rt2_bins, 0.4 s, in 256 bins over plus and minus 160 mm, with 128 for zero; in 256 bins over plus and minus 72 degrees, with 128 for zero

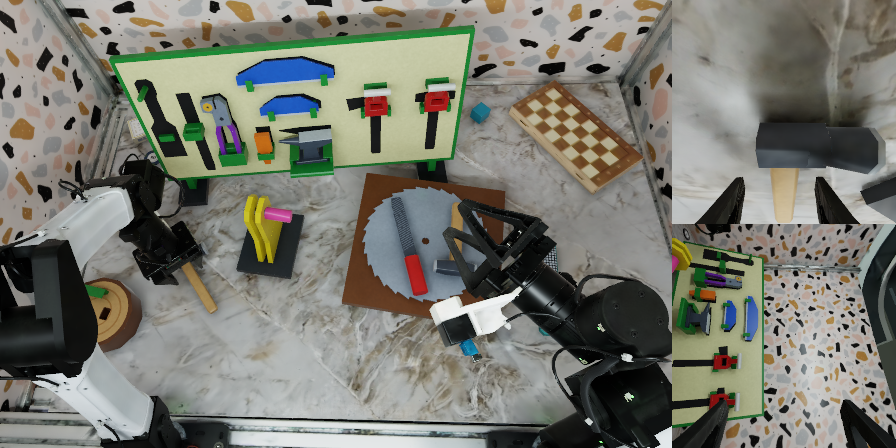R 235 -128 346, 69 72 10, -8 -6 100, 84. L 296 317 27, -10 -12 -99, 60 -80 4, 49. Camera -13 -21 860, 44 7 -90, 3 -100 -6

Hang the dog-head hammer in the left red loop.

0 128 128 128 128 128 128 25 128 129 128 128 128 128 121
